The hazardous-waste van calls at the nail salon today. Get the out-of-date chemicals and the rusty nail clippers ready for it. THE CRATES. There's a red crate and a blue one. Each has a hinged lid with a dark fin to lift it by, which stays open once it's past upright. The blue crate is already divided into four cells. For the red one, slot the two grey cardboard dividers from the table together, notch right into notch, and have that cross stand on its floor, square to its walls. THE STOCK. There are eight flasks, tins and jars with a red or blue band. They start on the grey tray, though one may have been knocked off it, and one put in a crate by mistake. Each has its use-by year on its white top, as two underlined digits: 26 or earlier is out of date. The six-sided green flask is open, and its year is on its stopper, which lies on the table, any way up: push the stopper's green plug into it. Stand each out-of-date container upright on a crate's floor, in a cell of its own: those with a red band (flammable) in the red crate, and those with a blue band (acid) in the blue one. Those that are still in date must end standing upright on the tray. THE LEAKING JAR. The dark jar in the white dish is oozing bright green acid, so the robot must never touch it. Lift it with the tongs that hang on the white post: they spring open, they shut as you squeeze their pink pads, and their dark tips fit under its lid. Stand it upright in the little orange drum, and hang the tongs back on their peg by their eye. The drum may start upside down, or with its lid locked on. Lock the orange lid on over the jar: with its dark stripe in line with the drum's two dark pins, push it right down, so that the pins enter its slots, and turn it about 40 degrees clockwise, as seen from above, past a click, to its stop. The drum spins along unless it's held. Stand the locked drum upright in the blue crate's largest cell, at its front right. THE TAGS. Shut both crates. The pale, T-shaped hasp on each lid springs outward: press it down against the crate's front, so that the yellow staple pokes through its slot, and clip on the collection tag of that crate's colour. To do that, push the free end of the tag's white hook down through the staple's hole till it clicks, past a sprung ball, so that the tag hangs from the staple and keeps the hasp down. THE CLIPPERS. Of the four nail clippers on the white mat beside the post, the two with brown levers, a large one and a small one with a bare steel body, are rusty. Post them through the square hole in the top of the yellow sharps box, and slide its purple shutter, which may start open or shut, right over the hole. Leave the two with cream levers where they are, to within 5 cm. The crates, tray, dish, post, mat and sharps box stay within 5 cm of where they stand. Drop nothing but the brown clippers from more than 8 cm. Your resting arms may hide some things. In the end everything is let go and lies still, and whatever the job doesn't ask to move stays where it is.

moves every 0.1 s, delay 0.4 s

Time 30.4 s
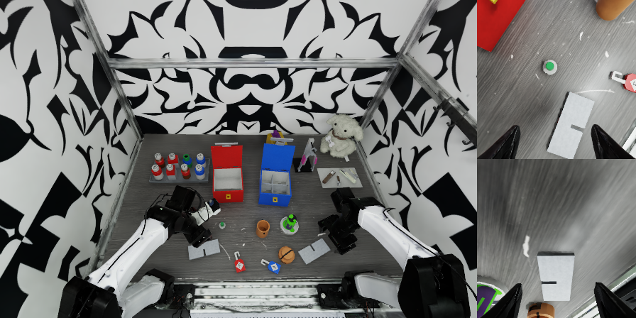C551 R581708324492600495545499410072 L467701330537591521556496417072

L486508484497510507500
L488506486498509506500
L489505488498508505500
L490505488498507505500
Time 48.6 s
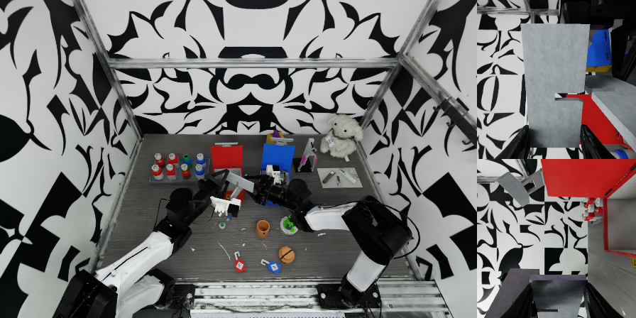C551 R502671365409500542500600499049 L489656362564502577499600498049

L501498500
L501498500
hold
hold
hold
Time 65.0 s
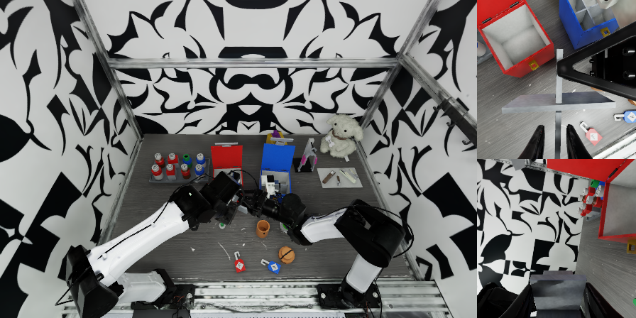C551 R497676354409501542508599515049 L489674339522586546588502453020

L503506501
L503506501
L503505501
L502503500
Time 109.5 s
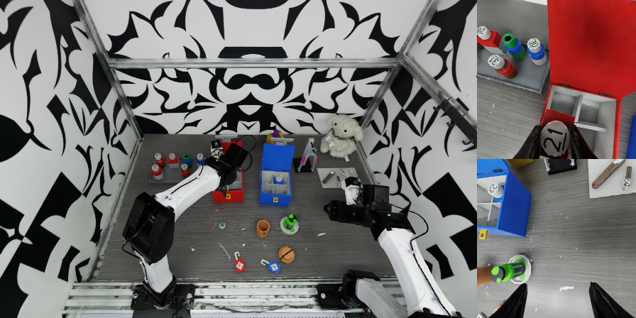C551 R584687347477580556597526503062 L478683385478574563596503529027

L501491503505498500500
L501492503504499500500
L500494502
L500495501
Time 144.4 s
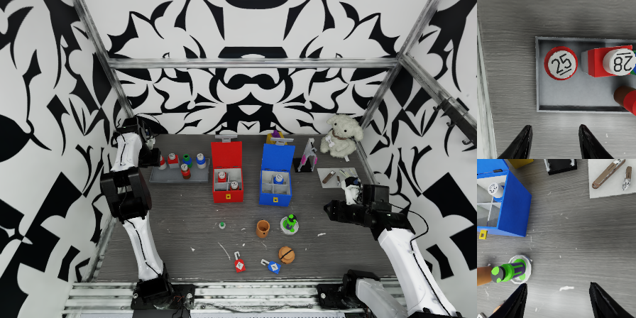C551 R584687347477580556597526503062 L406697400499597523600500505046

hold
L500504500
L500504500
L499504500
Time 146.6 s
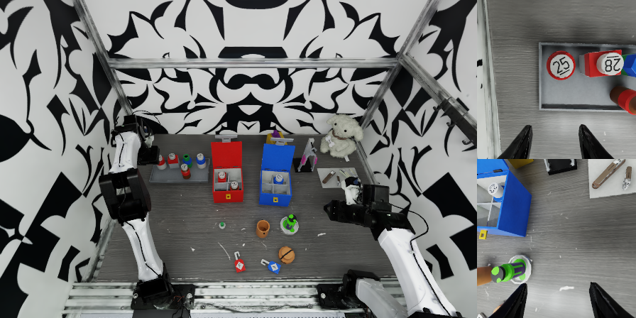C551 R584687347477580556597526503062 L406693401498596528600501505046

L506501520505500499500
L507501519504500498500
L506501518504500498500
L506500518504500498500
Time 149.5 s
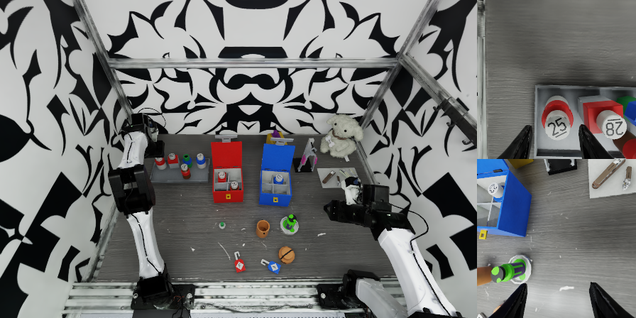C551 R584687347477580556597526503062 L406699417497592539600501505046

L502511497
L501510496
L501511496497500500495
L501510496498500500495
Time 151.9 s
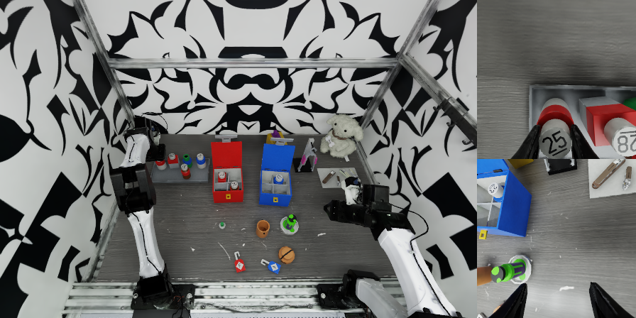C551 R584687347477580556597526503062 L407705417498593537600500505029

hold
L499478495
L499456489
L499439476
L501431463
L504430450
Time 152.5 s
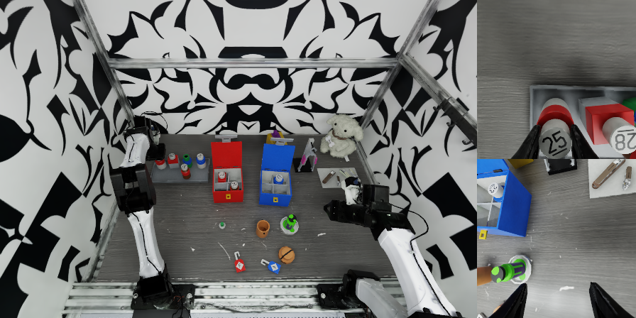C551 R584687347477580556597526503062 L407704417498593537600500505029

L508427445
L521447451
L533470458
L540488465497500499500
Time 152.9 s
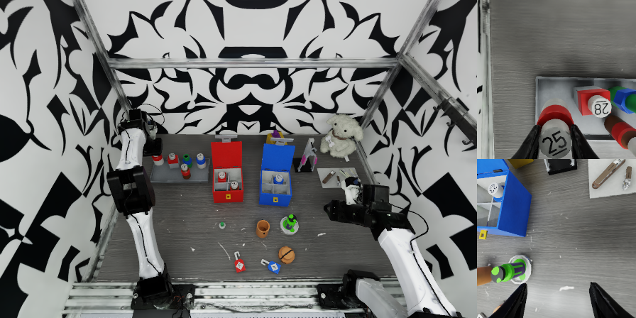C551 R584687347477580556597526503062 L407690412498593537600500505029

L534496477
L534495482
L532492483
L536491480502497502500
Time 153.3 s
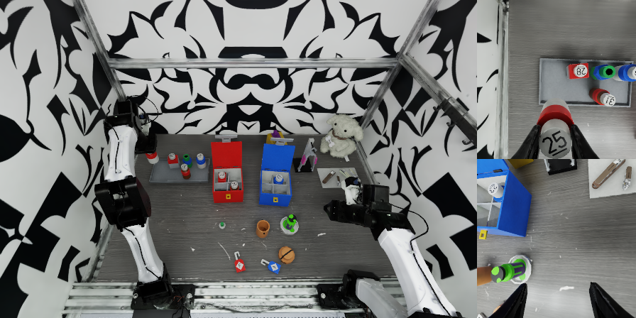C551 R584687347477580556597526503062 L412673399498592539600500505029

L530489486503498502500
L530488488504497502500
L529491487504496502500
L535494483503496502500
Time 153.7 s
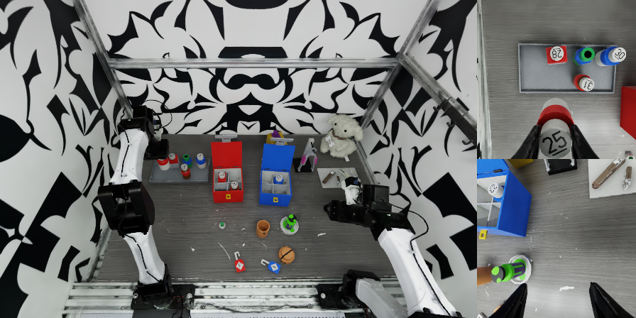C551 R584687347477580556597526503062 L424675393500594534600499503029

L529492485503497502500
L529491487504496501500
L528492486504495502500
L533494482503495502500
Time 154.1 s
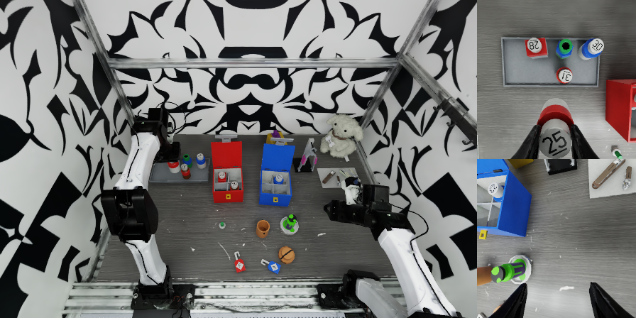C551 R584687347477580556597526503062 L435674390500594534600499503029

L528493485503497501500
L527492486503496501500
L527493485503495502500
L532494482503495502500
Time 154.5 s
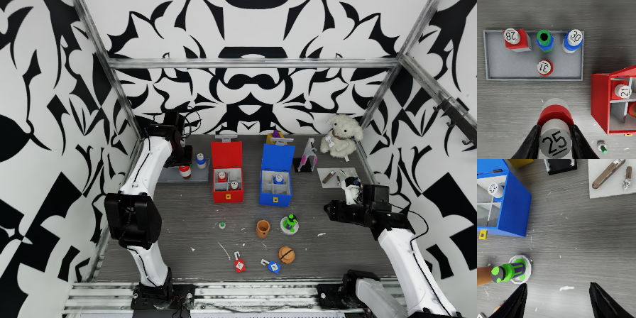C551 R584687347477580556597526503062 L447674386500594534600499503029

L527495482502496502500
L525494482502496501500
L523494482502495502500
L525495481502495502500
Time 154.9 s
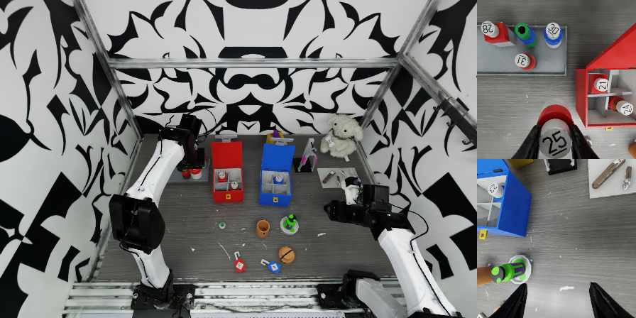C551 R584687347477580556597526503062 L458674382500594535600499503029

L524495481502496502500
L515500490502495502500
L505505498502495503500
L500509502502495503500
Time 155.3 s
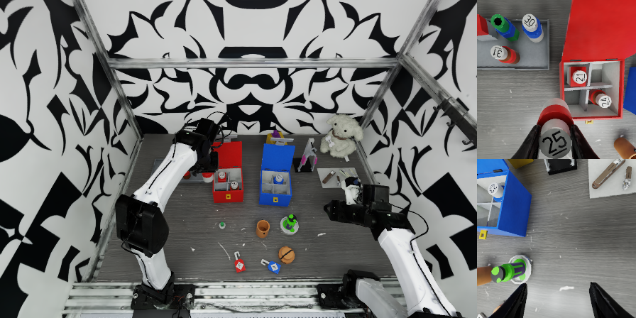C551 R584687347477580556597526503062 L470674378500594535600499503029

L501512504502497503500
L502514504501498503500
L503515504500498503500
L503514504501498503500
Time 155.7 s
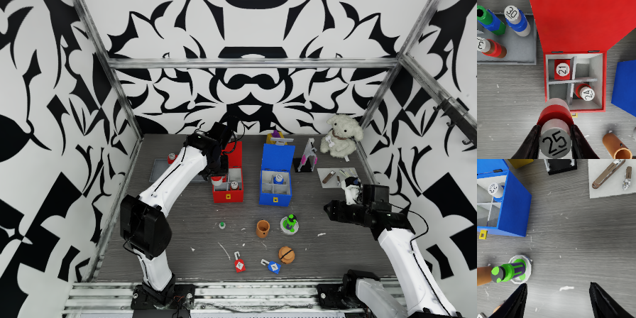C551 R584687347477580556597526503062 L477674375501593536600498504029

L503513504501498503500
L503513504501499503500
L501511503501499504500
L500510502501499504500
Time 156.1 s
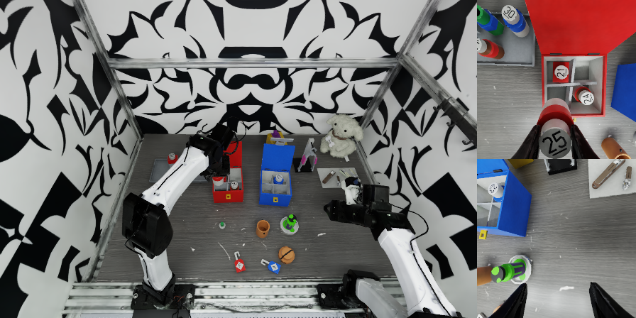C551 R584687347477580556597526503062 L478676377500593536600498505029

L498507500501499504500
L498506499501498503500
L497507499500498503500
L497507499500498504500
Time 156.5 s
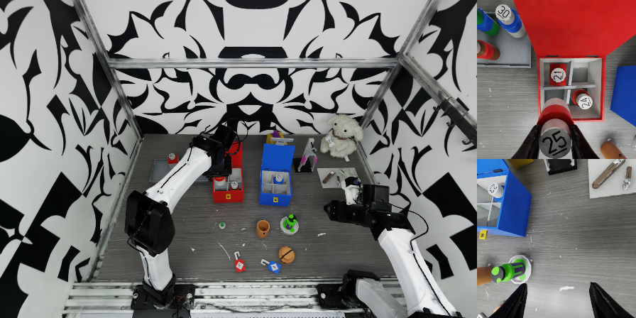C551 R584687347477580556597526503062 L480678378500593536600498505029

L497505499500499503500
L498503500
L498502500
hold
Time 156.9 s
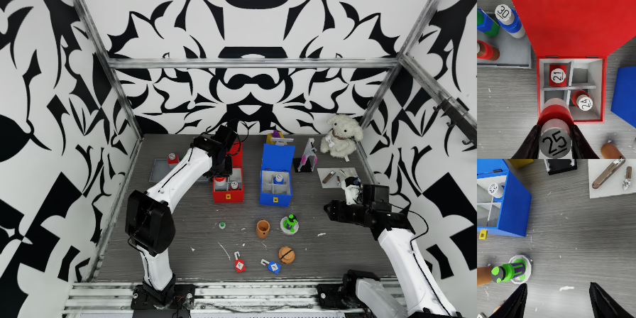C551 R584687347477580556597526503062 L480679378499593537600498506029

hold
hold
hold
L502503502
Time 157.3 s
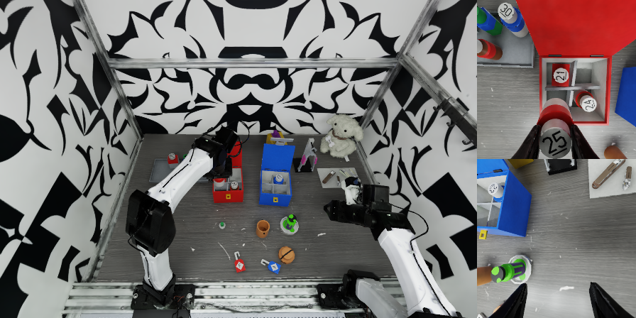C551 R584687347477580556597526503062 L479680378497593537600501506029

L504505504498501500500
L504514504
L503520503
L503523502
L502526501
L503522503
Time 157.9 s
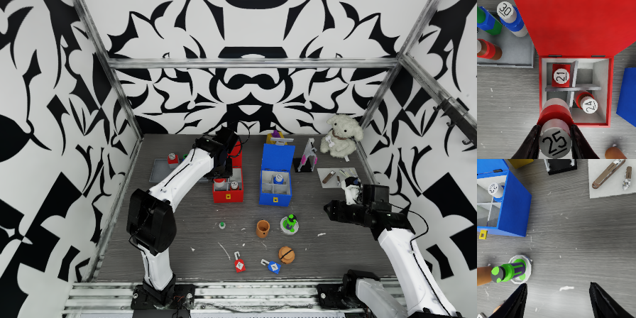C551 R584687347477580556597526503062 L479682378496593536600502507029

L505517505503500497500
L505512506503500497500
L505506506503500497500
L504506505
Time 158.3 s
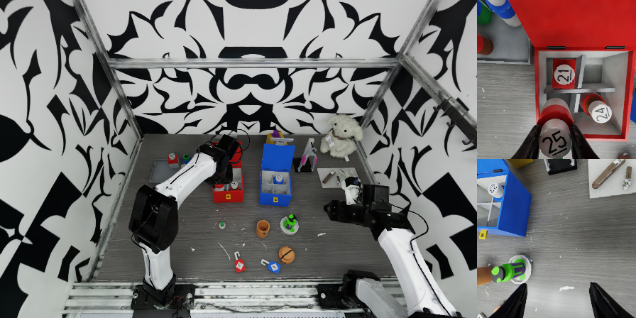C551 R584687347477580556597526503062 L479691377495594533600503506029

L503506503
L503508502
L502509501
L502508502
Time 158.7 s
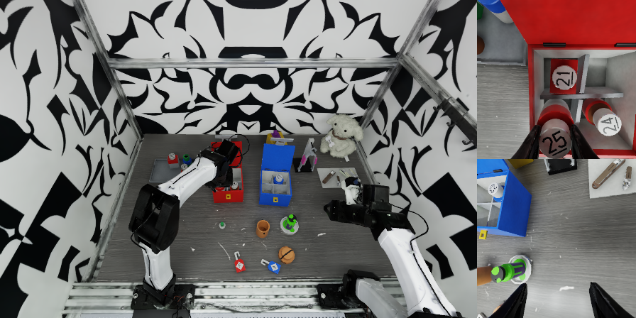C551 R584687347477580556597526503062 L479696378496594535600502507029

L502509501
L502506501
L502503501
L502501501
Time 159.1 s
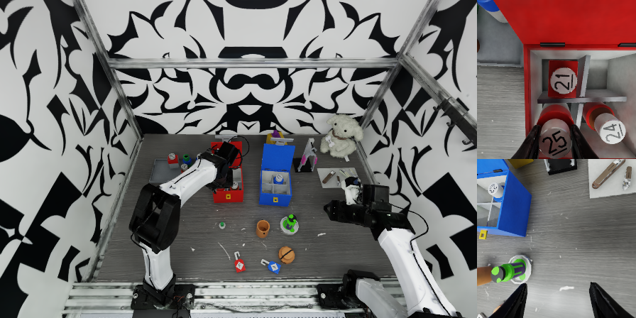C551 R584687347477580556597526503062 L479698379496593535600502507029

L502500501
hold
hold
hold
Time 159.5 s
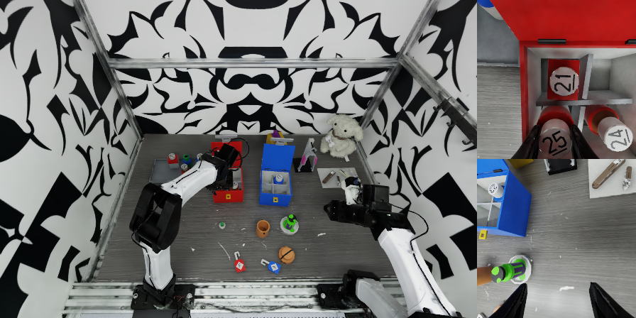C551 R584687347477580556597526503062 L479700379496593536600502507029

L501500500499501499514
L501501500499501499505
L501500500
hold
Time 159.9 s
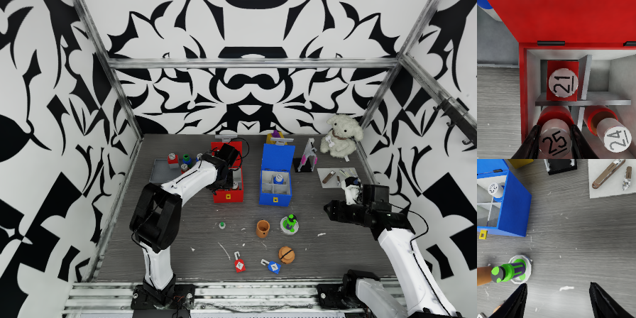C551 R584687347477580556597526503062 L479700379496593536600501507029

hold
hold
hold
R485501500499498499494 L497487493
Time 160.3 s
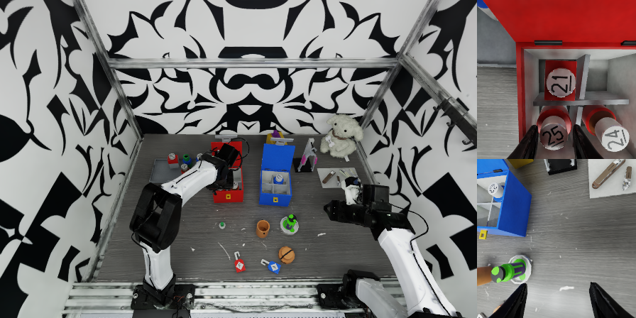C551 R584687347477580556597526503062 L480700379497593536600500506034

R470501500498496498494 L494475487
R459502500497495497489 L492463481
R475500502498500497489 L493462485
R479498506500503496489 L482467484505500498500
R476494508501503496489 L471479480505500498500
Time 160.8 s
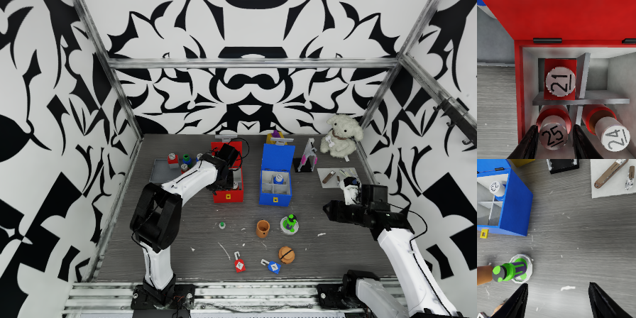C551 R581687347476580554597525506058 L480701378497594534600501506034

R465494508501500495489 L461490474504501498500
R474494509501502497491 L469492482504501498500
R476494510501503497495 L471492486506502498500
R474494510501503497500 L472492486507503497500
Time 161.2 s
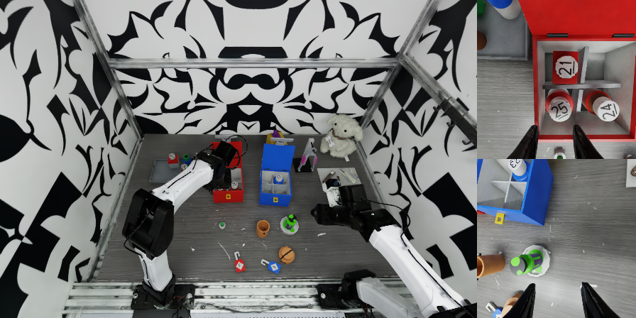C551 R569689345474584548597523513043 L477693374498594535600500506034

R464494508501500496500 L466493480507503498500
R472495507501501497500 L473491486507503498500
R473495508502502497500 L474490487508503499500
R471495508501501497500 L472493486508504499500
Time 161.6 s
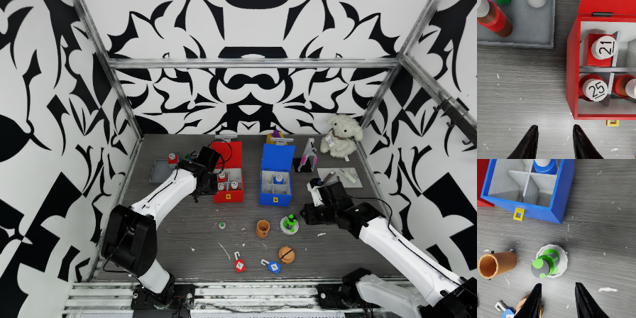C551 R558690345475586544597519517032 L466693367499593536600499507034

R463496508501499496500 L466495480508504500500
R472497507501500497500 L473494486508503500500
R473499506500500496500 L475493487509504500500
R471501505500500496500 L473494486509505501500
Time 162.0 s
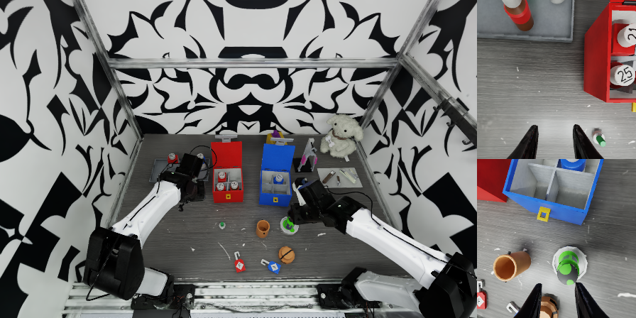C551 R547690345476588541596516521032 L456692361500591541600497506034

R463502504499498495500 L466496481509505502500
R473503501499499495500 L474494486508504502500
R475506501499499495500 L477494487509506502500
R474508501499499494500 L475496485509506503500
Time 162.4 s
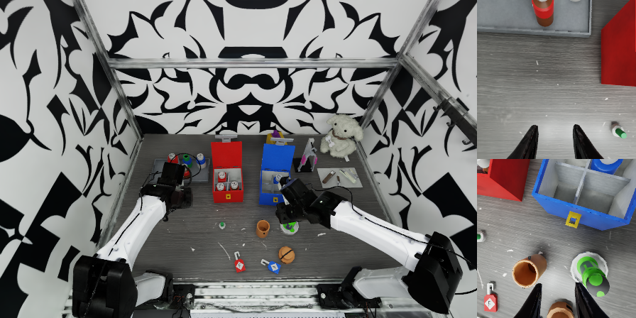C551 R536690345477589538596514526032 L445691355500589545600497506034

R467511500498498493500 L468498480509506504500
R475510500499498494500 L476496486509506504500
R476510500499498494500 L491496495506507503500
R474510500499498493500 L503498500504508501500
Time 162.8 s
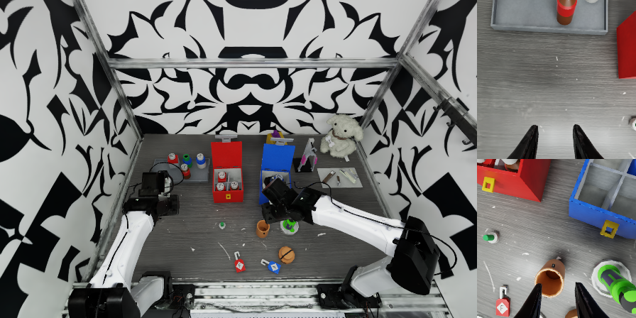C551 R524692345477591535595512530032 L434691350499586551600498506034

R464512500498497493500 L506498502503506500500
R476511499498498494500 L504498502503504500500
R479513498498498493500 L503498502503503500500
R477513498498497492500 L502499501503502500500
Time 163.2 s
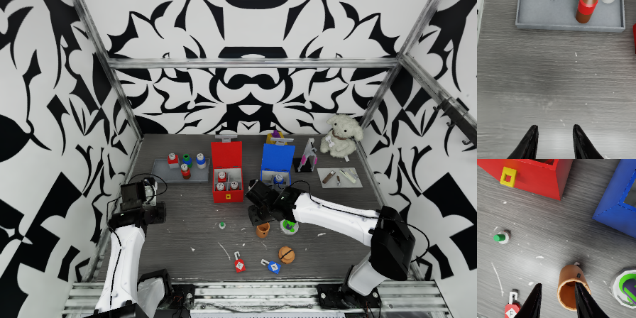C551 R514695344479593532593509535032 L425690345496583555600501506034

R469513498498496492500 L502499501
R476514496498497493500 L502498501
R485514496498498492500 L500497502
R490511498498499493500 L499498501
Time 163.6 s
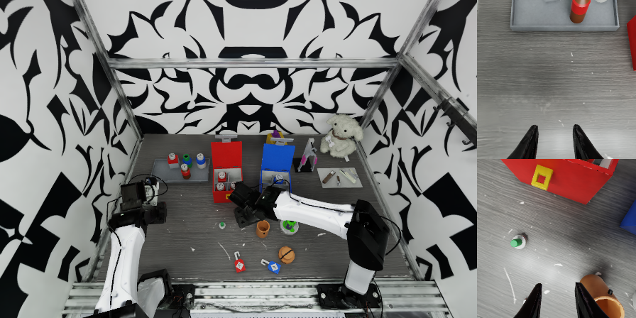C551 R503698344481594529592507539032 L426690345498583556600500502034

R488510499498499493500
R490511498498498493500
R493511497498499493500
R496510497498499494500
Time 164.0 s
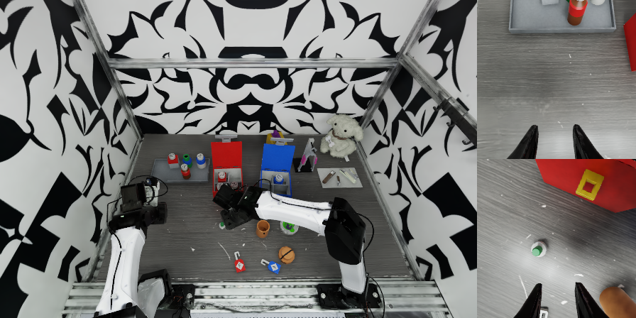C551 R492701343482595526590505544032 L427690346499582557600500501034

R498509497498499494500
R498509497498499495500
R497509497498499495500
R496510496498498495500
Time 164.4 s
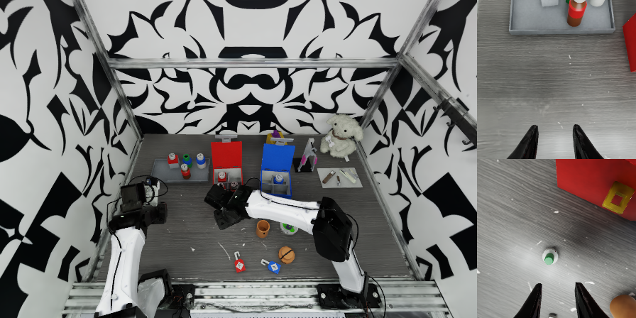C551 R487702343484596524589503546032 L427690346499582558600500501034

R498510496499499495500
R501509496499499495500
R504508497499499495500
R504507498499500495500
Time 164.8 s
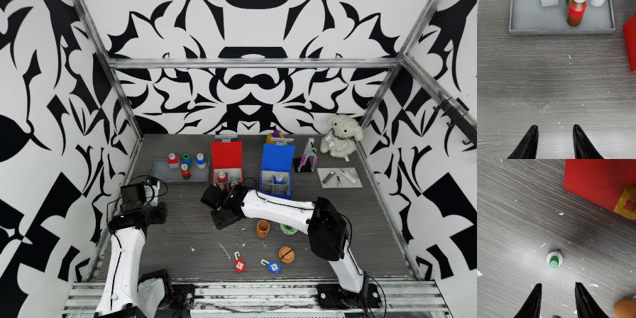C551 R485703344485596524589503546032 L427690346499582558600500501034

R504506499499500496500
R504507499499500496500
R505507499499500496500
R503504499
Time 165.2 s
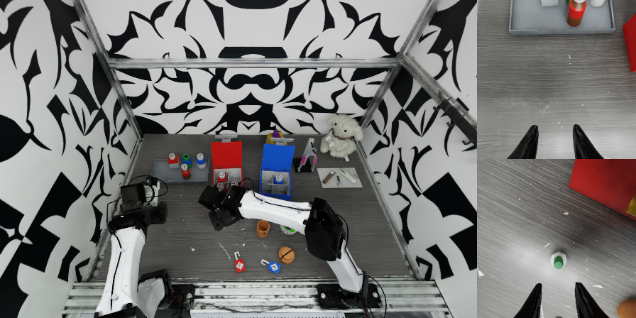C551 R484703343485596523588502547032 L427690346499582558600500501034

R502501500
hold
hold
hold
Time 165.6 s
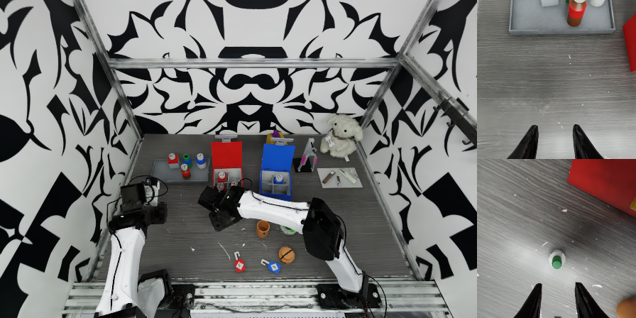C551 R484705342488597522588500547032 L427690346499582558600500501034

R498507503
R496514504
R495519505
R494521505
R495520505
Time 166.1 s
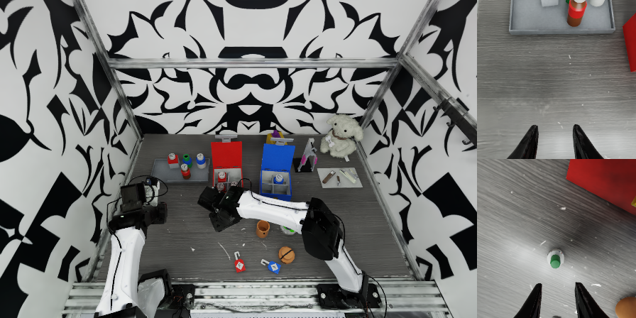C551 R485705342489597522588499547032 L427690346499582558600500501034

R496517505
R498513504
R499513504
R500514504
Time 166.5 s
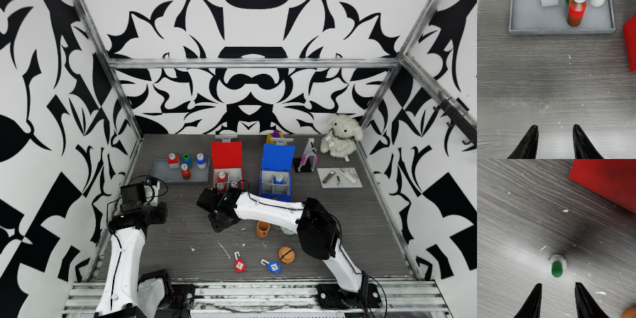C551 R483709343490597522588499547032 L427690346499582558600500501034

R501517504
R502518504
R502515503
R502511502
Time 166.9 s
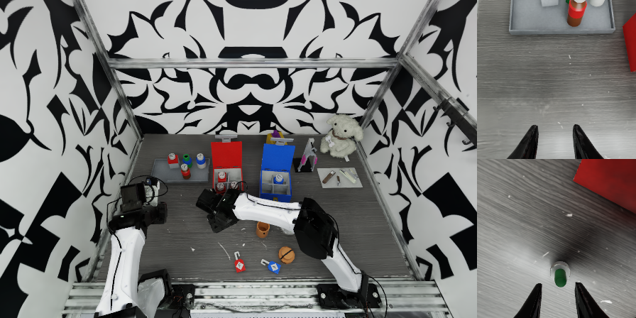C551 R482711344489597522588500547032 L427690346499582558600500501034

R502509502
R503508502
R503508502
R502507501
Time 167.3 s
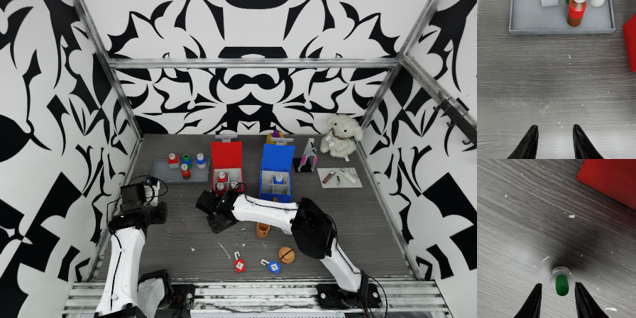C551 R482714344489597522588499547032 L427690346499582558600500501034

R501504501
R500502502
R501502501
hold
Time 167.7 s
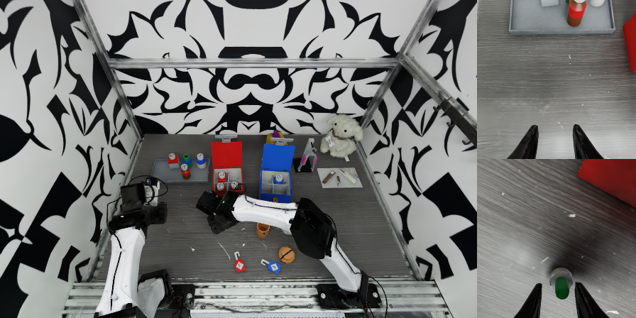C551 R482715344489597522588499547032 L427690346499582558600500501034

hold
hold
hold
hold
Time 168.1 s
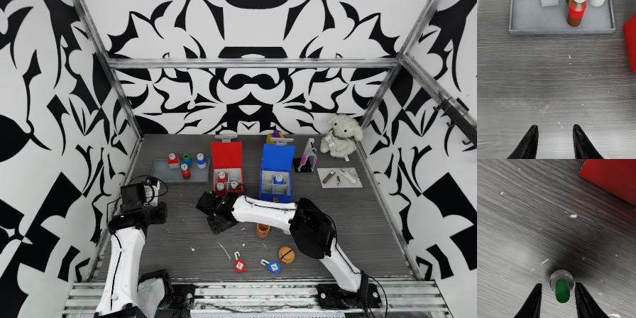C551 R482716344489597522588499548032 L427690346499582558600500501034

R500500500500500500495
R500500500500500500495
R500500500500500500492
R500500500500500500492
R500500500500500500492
